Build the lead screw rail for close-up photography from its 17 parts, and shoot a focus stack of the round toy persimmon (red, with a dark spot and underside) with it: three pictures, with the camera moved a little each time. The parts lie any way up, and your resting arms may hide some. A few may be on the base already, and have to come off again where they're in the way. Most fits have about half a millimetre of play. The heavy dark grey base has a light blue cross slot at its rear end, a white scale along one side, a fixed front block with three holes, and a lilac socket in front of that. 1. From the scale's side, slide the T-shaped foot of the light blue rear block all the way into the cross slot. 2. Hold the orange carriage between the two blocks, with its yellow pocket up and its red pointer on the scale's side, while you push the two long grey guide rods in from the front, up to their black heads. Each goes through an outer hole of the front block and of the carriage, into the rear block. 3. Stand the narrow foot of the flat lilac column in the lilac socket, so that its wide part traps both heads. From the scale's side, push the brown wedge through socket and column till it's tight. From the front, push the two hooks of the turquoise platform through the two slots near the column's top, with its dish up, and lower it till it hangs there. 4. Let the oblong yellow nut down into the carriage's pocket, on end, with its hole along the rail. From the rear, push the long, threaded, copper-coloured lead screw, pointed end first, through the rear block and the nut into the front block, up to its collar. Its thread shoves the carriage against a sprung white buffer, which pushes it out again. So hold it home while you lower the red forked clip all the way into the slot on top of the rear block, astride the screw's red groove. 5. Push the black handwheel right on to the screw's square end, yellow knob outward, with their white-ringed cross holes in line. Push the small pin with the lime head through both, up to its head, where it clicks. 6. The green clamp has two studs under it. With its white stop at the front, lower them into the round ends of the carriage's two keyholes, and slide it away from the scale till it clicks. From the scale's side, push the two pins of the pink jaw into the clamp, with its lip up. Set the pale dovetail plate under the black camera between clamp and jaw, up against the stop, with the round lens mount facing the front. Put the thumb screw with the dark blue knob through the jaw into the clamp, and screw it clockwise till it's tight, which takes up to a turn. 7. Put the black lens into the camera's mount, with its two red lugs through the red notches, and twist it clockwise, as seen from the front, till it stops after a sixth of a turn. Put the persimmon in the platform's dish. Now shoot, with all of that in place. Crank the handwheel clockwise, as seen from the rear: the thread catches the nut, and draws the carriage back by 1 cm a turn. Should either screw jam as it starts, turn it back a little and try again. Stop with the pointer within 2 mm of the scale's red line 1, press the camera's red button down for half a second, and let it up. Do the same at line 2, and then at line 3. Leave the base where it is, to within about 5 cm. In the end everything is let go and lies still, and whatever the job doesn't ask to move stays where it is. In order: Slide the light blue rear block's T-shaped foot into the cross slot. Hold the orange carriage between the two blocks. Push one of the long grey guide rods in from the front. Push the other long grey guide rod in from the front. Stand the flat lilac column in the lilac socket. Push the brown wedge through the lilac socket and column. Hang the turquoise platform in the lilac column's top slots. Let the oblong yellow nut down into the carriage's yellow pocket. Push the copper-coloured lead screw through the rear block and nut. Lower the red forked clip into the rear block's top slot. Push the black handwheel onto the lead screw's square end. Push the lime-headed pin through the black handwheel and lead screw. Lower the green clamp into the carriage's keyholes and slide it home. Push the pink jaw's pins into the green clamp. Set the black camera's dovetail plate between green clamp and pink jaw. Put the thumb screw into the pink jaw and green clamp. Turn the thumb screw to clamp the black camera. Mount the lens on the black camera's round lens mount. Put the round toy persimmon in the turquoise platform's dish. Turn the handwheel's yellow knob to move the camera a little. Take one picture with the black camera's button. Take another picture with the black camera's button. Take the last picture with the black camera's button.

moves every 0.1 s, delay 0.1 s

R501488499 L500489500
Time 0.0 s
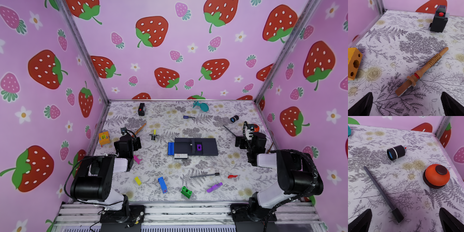C550 R608706381515551585599487491092 L432706378474550583596504528093

R502477499 L501477499
R502467499 L501467499
R501461501 L501461500503500500500
R500460499 L501464497
R500462496 L502469493
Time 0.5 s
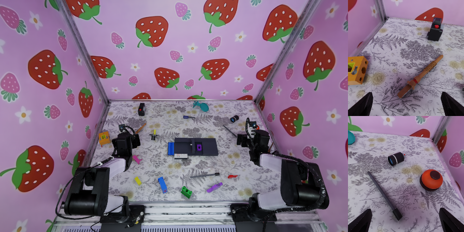C550 R608696380515550585599487491092 L432695378474548584596503528093

R492454500496499502500 L508459498495502499500
R484447507493498505500 L515450504492505498500
R473446511487497507500 L524448511486507497500
R465453510481497509500 L530455511480509496500
R460463500475498510500 L535465504474510495500
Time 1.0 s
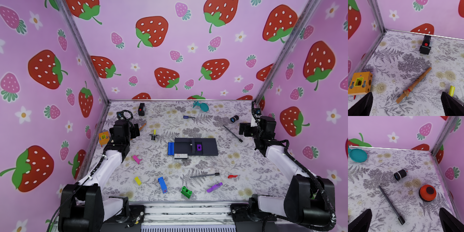C550 R601671385508553585599491496092 L437670383479551583597503523093

R461473491470500509500 L536475496469511495500
R461478477467501508500 L536479484467511496500
R462476467467501506500 L535479475467510496500
R467477456468502504500 L533481465467510496500
R471479450468503502500 L530483458467509497500
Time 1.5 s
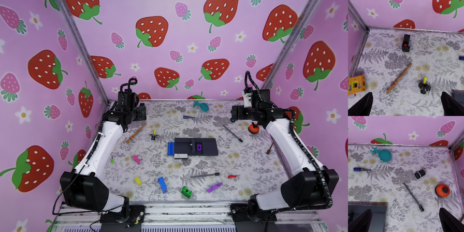C550 R583652385498574567600501503092 L452651386493573568600502507093

R480487449471503500500 L524489454469508498500
R487493451474504498500 L519494453471506499500
R497503461480504498500 L509504461478503500500
R503507473487503498500 L501510471484501501500
R505508484492503498500 L498512480489500501500
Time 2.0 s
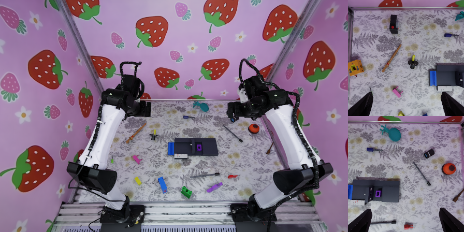C550 R576645373497588548600503501092 L458645375499587549600502499093

R504504491495502498500 L499508489493500500500
R503503494497502499500 L500505493496500500500
R503502496498501499500 L500504496497500500500
R502501498 L500503497
L501503497
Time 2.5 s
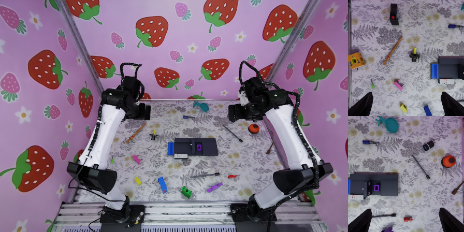C550 R577646371498589545600502500092 L458646373498589545600503499093

L500503498
L501502499
hold
hold
hold
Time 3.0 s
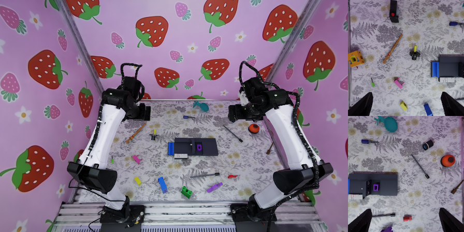C550 R577647370499589545600501500092 L458647372498590543600503499093

hold
hold
L508504496499507503460
L515509491498515507460
L522514487497521510467
L523516484497525512488
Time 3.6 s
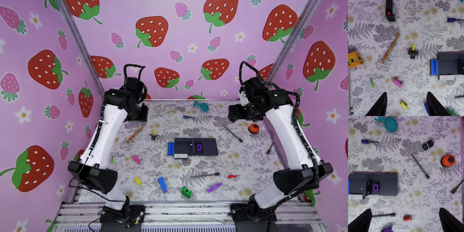C550 R577647370499589545600501500092 L463650370499591540599506489048

L520512484499525512493
L518508484501525511500
L517505483502525510500
L517505483502526510500
L516506482502526510500
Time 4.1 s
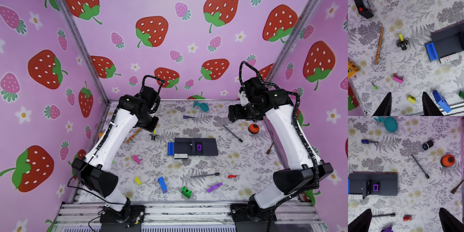C550 R577647370499589545600501500092 L473657363500594535590515458041

L515508482501526511500
L514509482501526511500
L514508482501526510500
L513508481501526510500
L512508480501526509500
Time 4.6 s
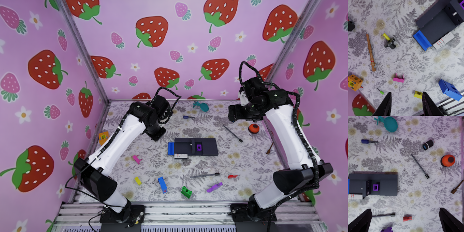C550 R577647370499590545600501500092 L480663356500595531570522432041

L511508479501527509500
L510509479501526509500
L510509479502527509500
L509509479502527509500
L507510479501527509500
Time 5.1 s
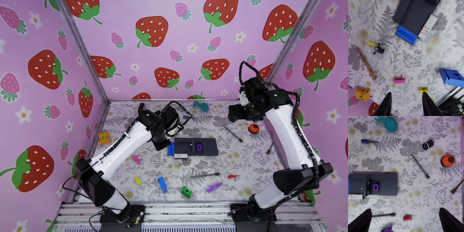C550 R577647370499590545600501500092 L487669346500596528541525412041

L507509479501526509500
L506510479501526509500
L505510478501527509500
L503510478501527508500
L502510478501527508500
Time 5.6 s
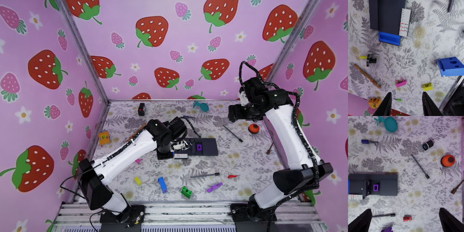C550 R577647371499589545600501500092 L491674337498597525508525404041

L502510478501527508500
L501511478501527508500
L500511479501527508500
L499511479501526508500
L498511479501526508500
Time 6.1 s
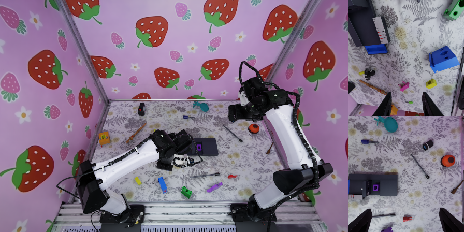C550 R577647371499589545600501500092 L492680328496597524474523406041

L498512479500527509500
L496513480500527509500
L495512480500527509500
L493513480500527508500
L493513480500527508500
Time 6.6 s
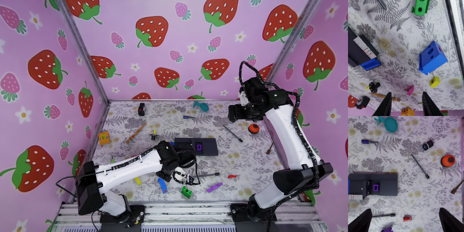C550 R577647371499589545600501500092 L493686319494597524444517419041

L492514481500527508500
L492514481500527509500
L491515483500527509500
L491514485500525508500
L491511489500520506500
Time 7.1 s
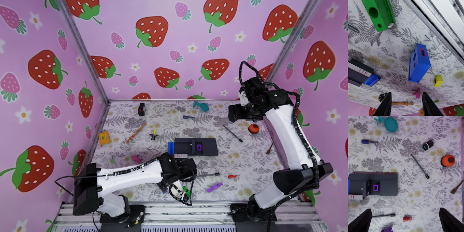C550 R577647371499589545600501500092 L491693311491597524420508441041

L491509493500516504500
L492508495501513503500
L492508496501511503500
L493508496501510503500
L493507496500509503500
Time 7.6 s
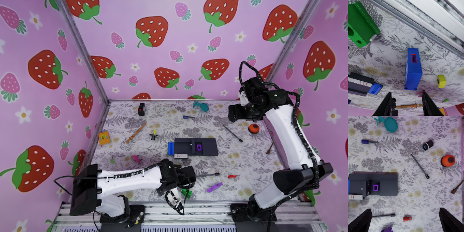C550 R577647371499589545600501500092 L490697309491596525412505453041

L492507497500509503500
L494504496499506503500
L495500496499504502500
L496499496499503502500
L496499497
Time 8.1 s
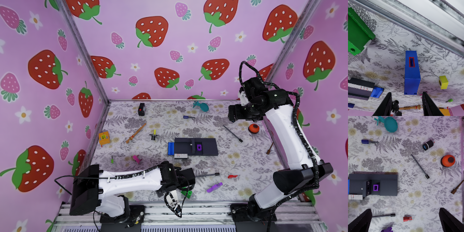C550 R577647371499589545600501500092 L490698308491596525410503457041

L495499498
L495499498
L495499498
L495498498
L495499499
L496499499
L497499499
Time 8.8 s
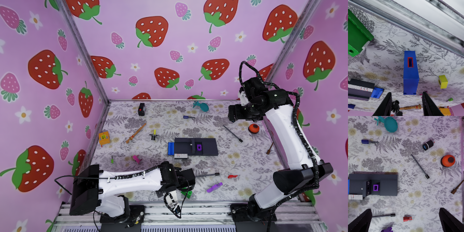C550 R577647371499589545600501500092 L489698308490596525409502458041

L498499499
hold
hold
hold
hold
